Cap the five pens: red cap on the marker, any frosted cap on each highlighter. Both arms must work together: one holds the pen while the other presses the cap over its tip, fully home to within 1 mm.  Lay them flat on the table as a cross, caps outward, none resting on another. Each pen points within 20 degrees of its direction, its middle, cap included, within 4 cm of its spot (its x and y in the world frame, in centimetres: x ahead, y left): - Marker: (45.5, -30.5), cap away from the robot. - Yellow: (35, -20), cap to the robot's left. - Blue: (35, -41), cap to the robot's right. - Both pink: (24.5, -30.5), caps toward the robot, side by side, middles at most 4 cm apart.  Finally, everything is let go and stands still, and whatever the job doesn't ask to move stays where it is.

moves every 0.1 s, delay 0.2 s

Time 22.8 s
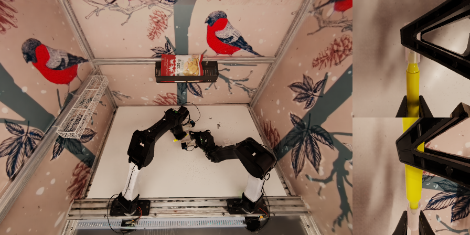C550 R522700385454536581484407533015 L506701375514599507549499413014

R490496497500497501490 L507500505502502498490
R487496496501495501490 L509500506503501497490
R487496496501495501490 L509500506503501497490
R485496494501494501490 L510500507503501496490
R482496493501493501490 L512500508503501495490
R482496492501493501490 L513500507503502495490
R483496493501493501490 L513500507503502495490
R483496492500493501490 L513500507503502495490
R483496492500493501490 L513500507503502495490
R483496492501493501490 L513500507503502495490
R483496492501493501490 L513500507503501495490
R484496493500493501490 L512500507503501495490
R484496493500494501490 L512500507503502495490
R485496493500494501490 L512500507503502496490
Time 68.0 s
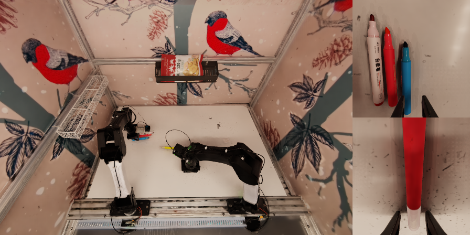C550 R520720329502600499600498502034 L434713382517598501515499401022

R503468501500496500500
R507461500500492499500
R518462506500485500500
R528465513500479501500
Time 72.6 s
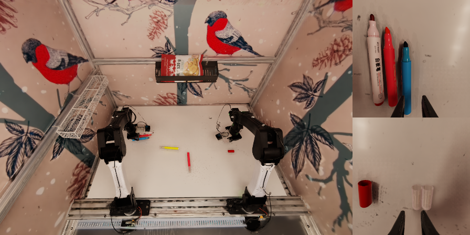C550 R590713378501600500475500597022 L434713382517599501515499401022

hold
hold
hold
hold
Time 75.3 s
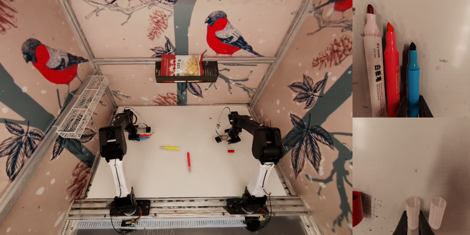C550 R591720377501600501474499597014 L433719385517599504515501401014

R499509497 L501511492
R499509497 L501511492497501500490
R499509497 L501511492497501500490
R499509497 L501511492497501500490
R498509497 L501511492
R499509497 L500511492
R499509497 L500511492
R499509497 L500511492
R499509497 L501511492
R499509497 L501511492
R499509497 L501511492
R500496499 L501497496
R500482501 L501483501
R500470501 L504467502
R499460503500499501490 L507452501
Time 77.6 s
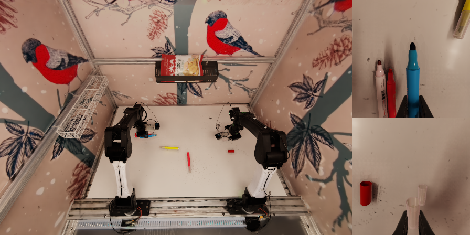C550 R586709378498600509471491595014 L451708383517599500516497401014

R467480519523498509490 L541482492503486500490
R466478521523498509490 L541481493504485499490
R466477522524498510490 L541480494504485499490
R466477522524498510490 L541480493504485499490
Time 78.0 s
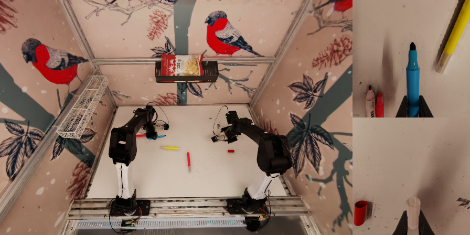C550 R579710378493597522468477592014 L465708380516599500524496403014

R466476521524498511490 L541480494504485499490
R465474523525498511490 L542479494504486499490
R465473524525498511490 L541478495505486499490
R463471524527497512490 L542477498505487499490
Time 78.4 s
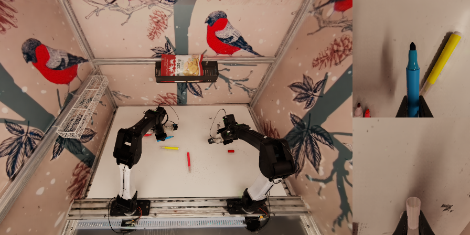C550 R571710380486592536467461586014 L480707376515599501533496406014

R462470525528497513490 L544477500506488499490
R464468524526498513490 L538479502505489498490
R460465527528497515490 L535486501502491499490
R456462528531497516490 L532493502500492500490
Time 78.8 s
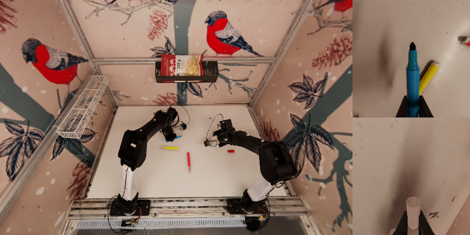C550 R563711381479584550466446577014 L494703374515599505541498409014

R452462527533496518490 L526496504500494501490
R450461528535495519490 L520495504500495501490
R451461529534496519490 L509494502500496501490
R454462527532496518490 L503492502501496500490
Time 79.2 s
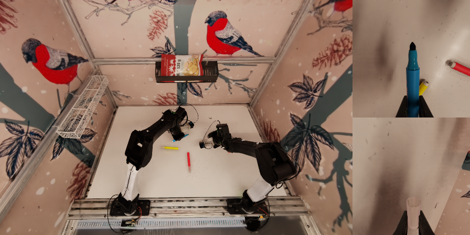C550 R553710384469570564469429563014 L505702375516599507545499411014

R463460523527498516490 L499493500
R468458521523499514490 L500493501
R473459518519501512490 L500493500
R474465514516501511490 L500493500
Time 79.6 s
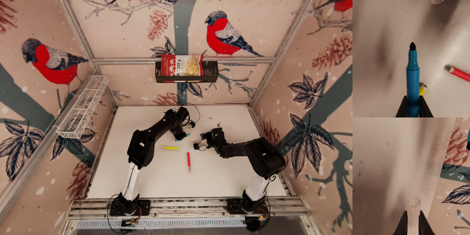C550 R542710387459554574473416546014 L506702375515599507547499412014

R477469512513501509490 L500493501
R480470512512501509490 L501493501
R482470511511502508490 L501493501
R482470510510502508490 L501494501
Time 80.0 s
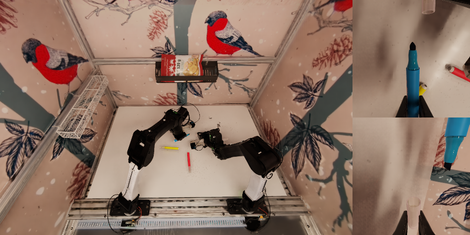C550 R537708388457546577476411540014 L506702375514599507548499412014

R481470509509501508490 L501495500
R482470509509501508490 L501495500
R485470511509502508490 L501496501
R487470511509502508490 L501496501
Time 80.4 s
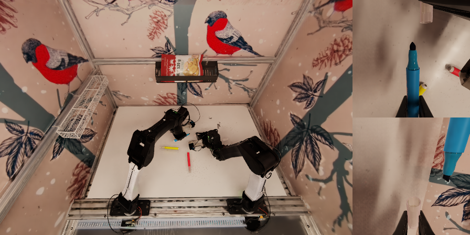C550 R535708388456545578476411538014 L506702375514599507548499413014

R488470512509502508490 L500496501
R489470512509501508490 L500496501
R488470512508501508490 L500496501
R488471512508501508490 L500496500
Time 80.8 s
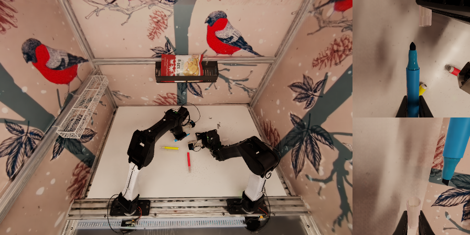C550 R534708387457545578476411538014 L506702375514599507548499412014

R489473511508501507490 L500497500
R493479507506501505490
R497488504503501503490
R500494502
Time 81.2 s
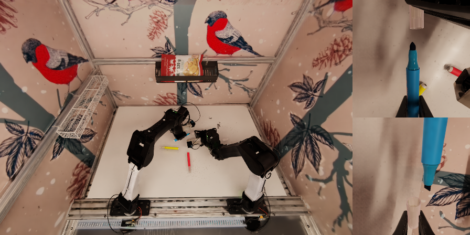C550 R532702390455539581481408534014 L506701375515599508548500412014

R500496501
R500497500
R500498500
R500498500
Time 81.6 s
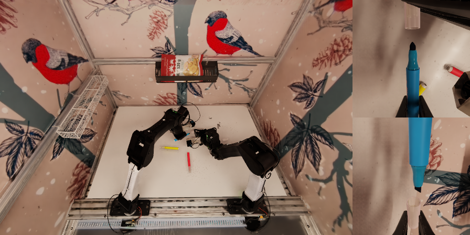C550 R531701390455537582483407532014 L506700375515599508548500412014

R500498500
R500498500
R500498500
R500498500
R500498500
R500498500
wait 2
R498497499500499501490
R495496498499498501490
R493496497499497502490
R492498496498497502490
R492502494497497501490
R494504494497498500490
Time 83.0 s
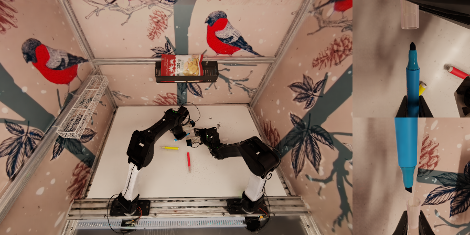C550 R530699391455535582484406531014 L506700375515599508548500412014

R495505495497498500490
R497505496
R498505497
R498505497
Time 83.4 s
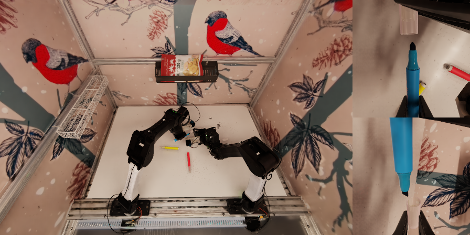C550 R529698390453535581484406531014 L506701375515599507548499412014

R498505497
R498504497
R498503498
R498502498
R498500499
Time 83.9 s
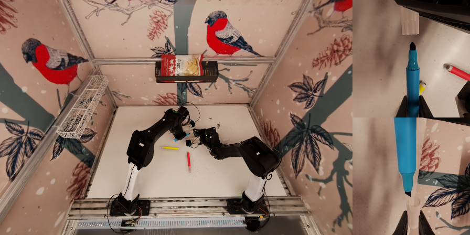C550 R529699390454536581484407533014 L506701375515599507548499412014

hold
hold
R499498500
R499498500
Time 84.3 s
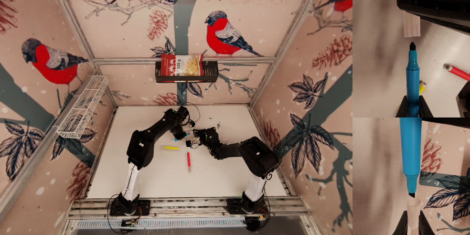C550 R529700389453538580483407534014 L506701375515599507548499412014

R499498501
R499498501
R499498501
R499498501
R500498501
R498498499
R497498497
R495498497
R494498496
R493497496
R495497497
R490497495
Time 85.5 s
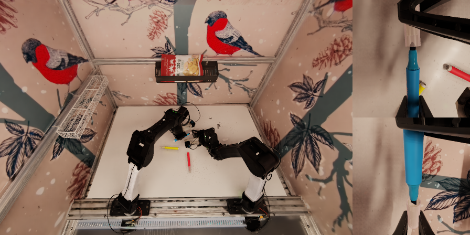C550 R527700388452538579483408534014 L506700375515599507548499412014

R487497494
R484497492
R485497494
R486496494 L500500502
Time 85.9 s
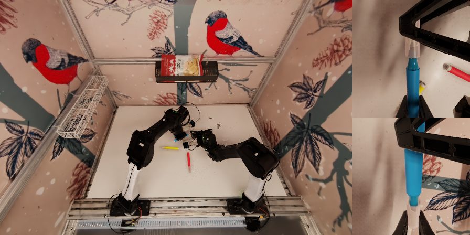C550 R525700386454538580483408534014 L506701374515599507549499413014

R485496495501498502490 L503500504
R488497496501497502490 L505501505502501499490
R486497495501495502490 L507500506502501498490
R484496494501494502490 L509500507503501497490
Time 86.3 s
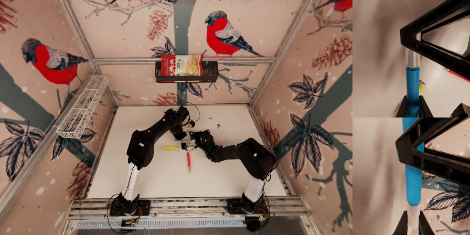C550 R523700385455538581483408534014 L506701374515599506549498413014

R484496494501494502490 L509500507503501497490
R481496493501493502490 L511500508503501496490
R479496491501491502490 L513500509503501495490
R479496491501491502490 L513500509503501495490
R479496491501491502490 L513500509503501495490
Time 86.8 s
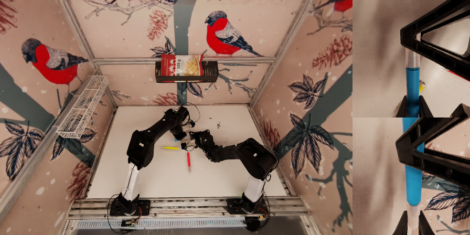C550 R523700385455539581482408534014 L506701374514599507549499413014

R479496491501491503490 L513500509503501495490
R479496491501491503490 L513500509503501495490
R479496491501491503490 L513500509503501495490
R479496491501491503490 L512500509503501496490
R480496491501492503490 L512500508503501496490
R480497491501492502490 L512500508503501496490
R482497492501492502490 L511501507503501496490
R482497492501492503490 L511500507503501496490
R482497492501492503490 L511500507503501496490
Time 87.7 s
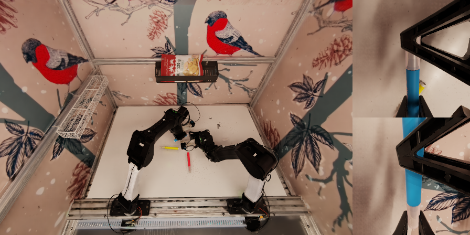C550 R522700385455539581482408534014 L506700375515599507549499413014

R483497492501492502490 L512500507503501496490
R483497492501492502490 L512500507503501496490
R483497491501492502490 L512500507503501496490
R483497491501492502490 L511500507503501496490
R483497491501492502490 L512500507503501496490
R483497491501492502490 L512500507503501496490
R483497491501492502490 L512500507503501496490
R487497494501494502490 L508500505502501497490
R492497497501496502490 L505500504501501498490
R497497499501498502490 L502500502501501500490
R501497502501499502490 L499500500500501501490
R501498501 L499500500500501501514
R500497501 L500500500500501501514
R500498501 L500500500500501501512
R513504507500505500490 L492503492496500504500
R523509510499509498490 L486506487494500506500
R523509510499508498490 L486506487494500506500
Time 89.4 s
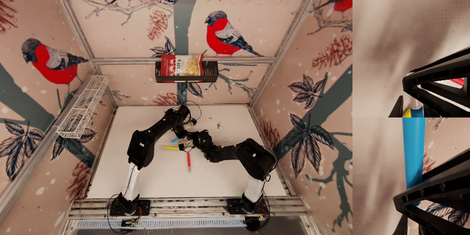C550 R516697383447535577484406531014 L509699378519597512548501412026

R521509509499508497490 L484496486494499506500
R519510507498507497490 L483486485494499506500
R525514501497506496490 L473478488494500505500
R529516494497505497490 L463474491495500505500
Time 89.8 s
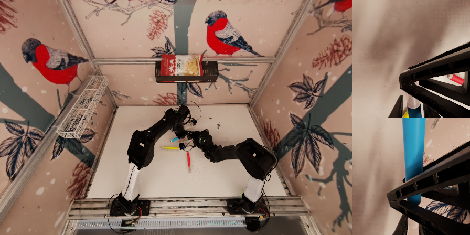C550 R517696384448533578485406530014 L509699378519598511548501412026

R527514491496504497490 L452485492495501505500
R520505492496503497490 L443493496496502505500
R514494495498502498490 L441497497497503504500
R510493495 L457496492498504503500
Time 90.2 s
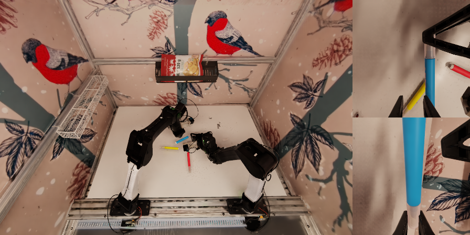C550 R525703383453539579483408535014 L502696379517598509547500412026

R513502493493503496490 L462498493498506502500
R514509491487505494490 L461499495499508501500
R517510490484506492490 L455500496499509500500
R515506493487506493490 L461498494499507500500
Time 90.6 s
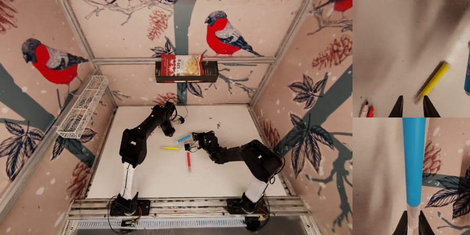C550 R527700382454539580484408536014 L489699381515599507545500411026

R514504495487506493490 L461497495499508500500
R516505495485507493490 L463497495499510500500
R518505494484507492490 L459500495498511500500
R515503494487506493490 L466499492497509501500
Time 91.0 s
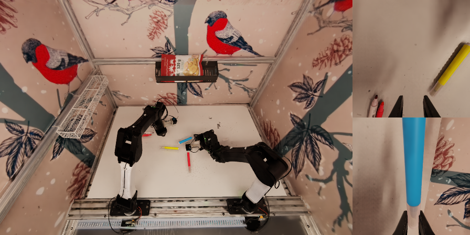C550 R531702380460551576481414548014 L477702384515599507540500408026

R516504492486506493490 L463503491496509501496
R517506491484507493490 L463507490496511501500
R519504491483508492490 L459511491495512501500
R516501492486506493490 L466512489494509500500
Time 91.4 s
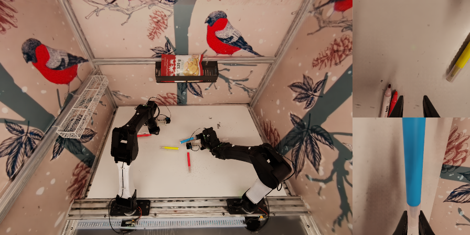C550 R534703380467562571480421559014 L466703388516598509532503405024

R517502489485506493490 L466516489493509500500
R519505487483506492490 L466518490492509500500
R521504487482507492490 L462519492492509500500
R524505485478508491490 L458517494493508500500
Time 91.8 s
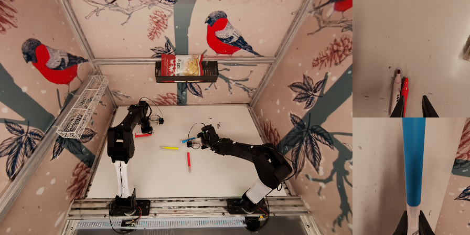C550 R537704379473571565480430569014 L454705390516598509524505403023

R527509481474509490490 L458514495494508500500
R529514478470510489490 L468510493495507499500
R530521473467509489490 L477508490494505499500
R530526469464509489490 L489504487493504498500
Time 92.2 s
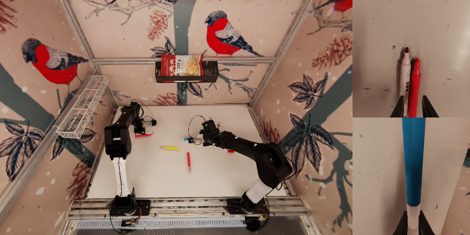C550 R541701380481581556484441579014 L441711393515599507518504402023

R530526465463508490490 L497502486494502498500
R527525465463508491490 L500500484493501498500
R526524464463508492490 L501500482493500498500
R522525464465507493490 L501500482493500498500
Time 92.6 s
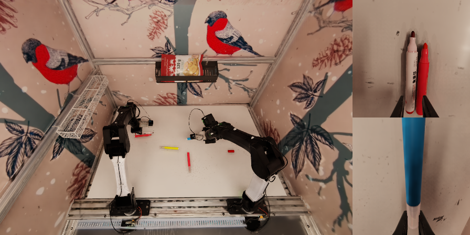C550 R548705379492593536490463593014 L437712395515599508515505401023

R520524464468505494490 L501501482492500498500
R515518465475503495490 L500500483493500498500
R511515468481501496490 L500500485494499499500
R508512473485500497490 L499500489495499499500
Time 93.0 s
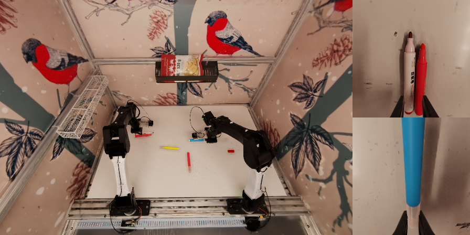C550 R553712376497599514497486599014 L437712394516599506514504401023

R508513476487499498490 L500500493497500500500
R508515476487499497490 L501500495
R508516476488499497490
R508518475488499497490
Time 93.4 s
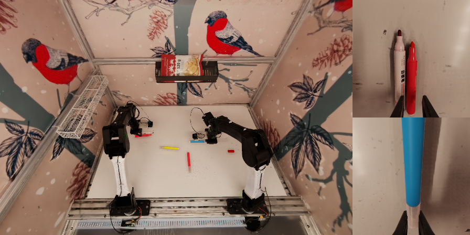C550 R553714375497599510499490599014 L437712391517599501514499401023

R508520475488499497490
R508518476488499497490
R507515477488499497490
R508512477489499497490 L500498501
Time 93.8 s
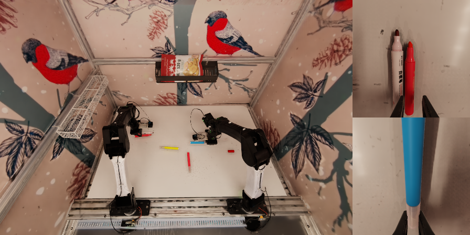C550 R554716375497600509499491600014 L437713390517599500514498401023

R508510476488499497490 L500498502
R508510476488498497490 L500498502
R508509475488498497490 L500498502
R507508478489498497490 L499498502
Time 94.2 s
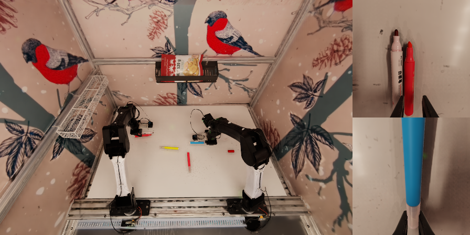C550 R554717375497600509499491600014 L437713390517599500514498401023

R507506480491499497490 L499498502
R505503485493499498490 L499498502
R504501489496499498490 L499498502
R502500494 L499498502
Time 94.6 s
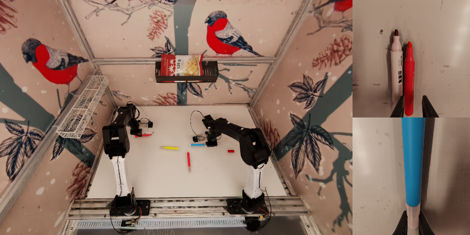C550 R555719371498600503499497600014 L437713390517599500514498401023

R501500497 L499498502
L500498502
R500498501 L500498502
L499499502
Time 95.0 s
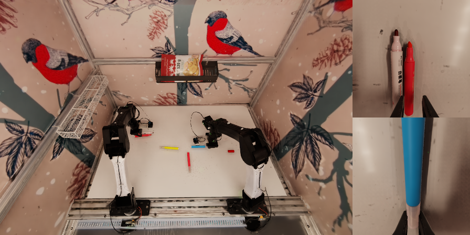C550 R555720369500600499498501600014 L437713390517599500514498401023

L499499501
L499498502
L500499502
L499498501
L499499501
R500499502
R500499501501500500521
R500499502501500500521
R500499502500500500517
R500498502
R500499502
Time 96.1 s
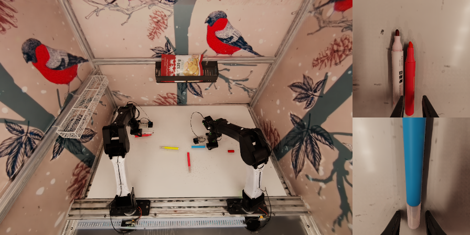C550 R556720369500600499498501600034 L437713390517599501514498401023

R499499502
R499494502
R499490502
R499483502
R499476503
R504465504501499500500
R508456504502497500500
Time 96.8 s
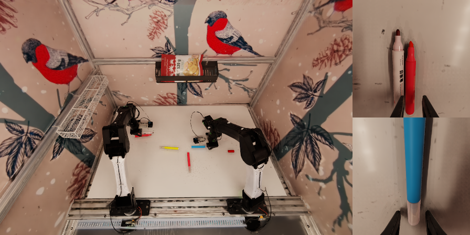C550 R556718369500600498498502600034 L437713391516599501514499401023

R522462508502495500500
R535474512501493500500
R541487513499492500500
R542495513499490499500
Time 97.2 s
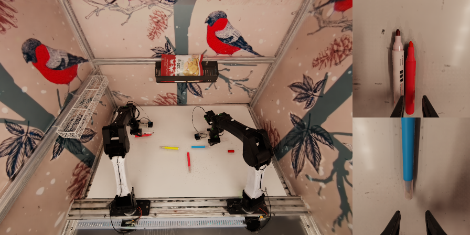C550 R558709372500600501495499600034 L437713391516599501514499401023

R539499514499487499500
R536502515499487499500
R534506515499488500494
R530511513498490500494
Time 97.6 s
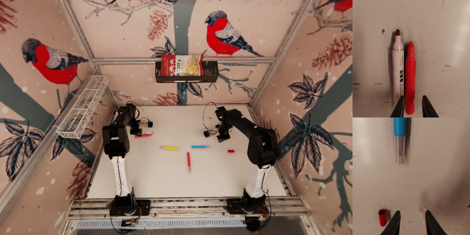C550 R572706376500600501488499599034 L437713391516599501514499401023

R525513510498492500500
R519512510499493500500
R515510510500494500500
R510507509500496500500
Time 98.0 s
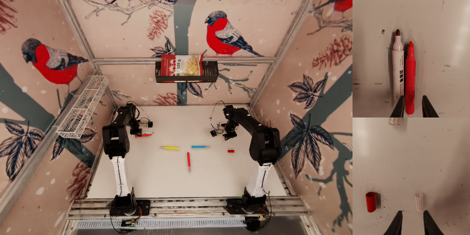C550 R582708379500600500481500598029 L437713391516599501514499401023

R509507509
R508508508
R508509508
R509510507
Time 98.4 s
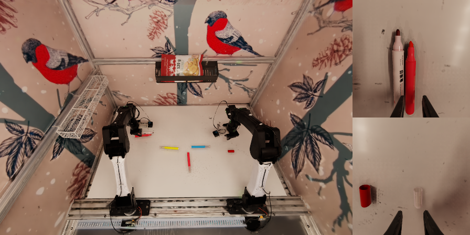C550 R586709381500600500477500597029 L437713391516599501514499401023

R509510508
R508509508500499500500
R506508507
R503506506
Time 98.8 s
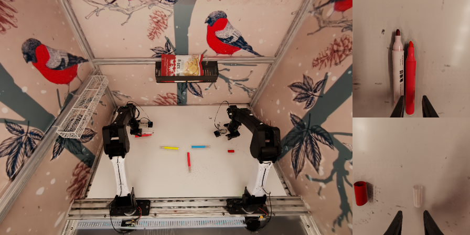C550 R588711382500600499477501597029 L437713391516599501514499401023

R502505505
R502505505
R502505504
R502505504
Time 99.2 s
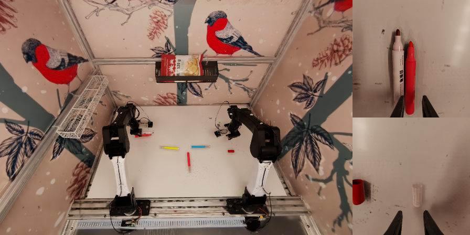C550 R589711382500600500475501597029 L437713391516599501514499401023

R502504503
R501503502
hold
hold
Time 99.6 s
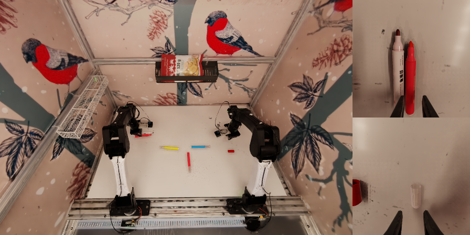C550 R589713383501600499476501597029 L437713391516599501514499401023

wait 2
R498502500500499500500 L500502499500502499500
R497505500500497500500 L500504498500504499500
R497509500500497500500 L500508498500503500500
R498513499 L500513498
